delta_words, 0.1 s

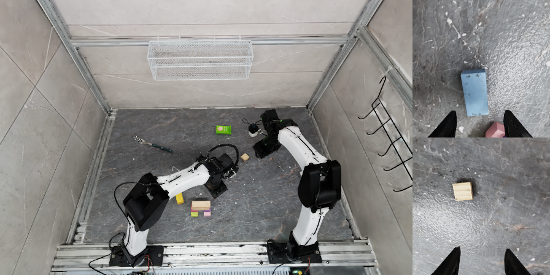R 253 862 487, -8 99 12, 84 0 54, 48. L 42 916 337, 14 99 6, 56 -3 -83, 48. Camera 964, 0 83 55, 100 0 0

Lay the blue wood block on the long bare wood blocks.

R tipaway 0 open 1 L right 4 down 1 away 10 tipaway 2 ccw 4 open 1
